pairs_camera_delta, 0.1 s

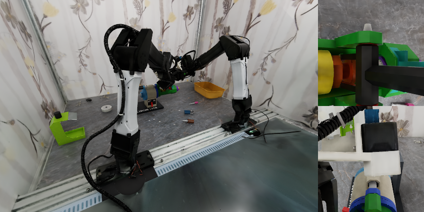R 57 -189 835, -90 31 -30, -42 -45 79, 35. L 64 -122 822, 25 31 92, 75 -66 2, 26. Camera 430, 0 -88 -48

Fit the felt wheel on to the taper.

R: position x=+26 y=-4 z=+4 rotation rx=+0.6 ry=+0.9 rz=-0.2 grip=+1 | L: position x=-12 y=-8 z=-26 rotation rx=-1.3 ry=+0.0 rz=+1.0 grip=+1
